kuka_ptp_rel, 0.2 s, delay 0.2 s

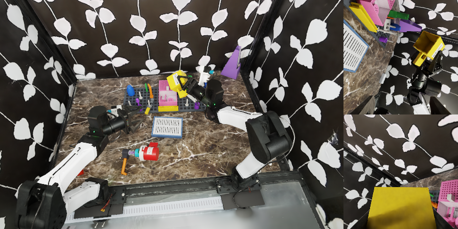R joints 18 89 47 43 -18 52, 432 -93 264, 79 61 -1, 36 -49 -79, 64. L joints -16 61 31 11 40 -90, 286 113 220, 53 -81 -25, 32 -8 94, 65. Camera -160 3 880, 55 -4 -84, -9 -100 -1

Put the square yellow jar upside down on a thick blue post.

R: PTP_REL {A1 -3.46, A2 2.17, A3 3.33, A4 -3.80, A5 -4.37, A6 -6.25}
R: GRIP(22.2)
L: PTP_REL {A1 0.11, A2 -0.38, A3 1.65, A4 -7.36, A5 -0.91, A6 0.26}
L: GRIP(64.1)
